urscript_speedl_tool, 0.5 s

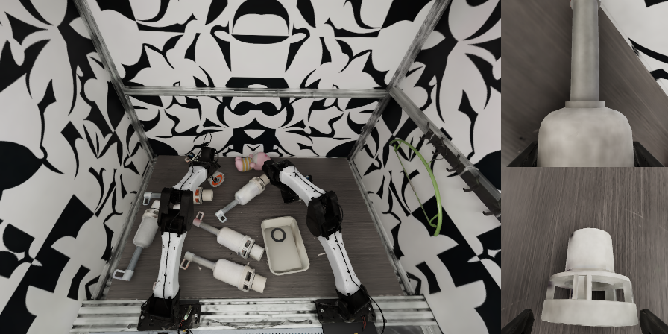R 238 833 574, 57 78 25, 13 21 -97, 87. L -190 855 700, -11 79 60, 67 -39 63, 70. Camera 900, 3 76 65, 100 -4 0

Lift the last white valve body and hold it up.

speedl(in_tool([0.015, -0.004, -0.034, 0.01, -0.23, -0.49]), a=5) # right
rq_move(0) # right
speedl(in_tool([0.026, 0.030, -0.065, -0.01, -0.01, -0.01]), a=5) # left
rq_move(87) # left
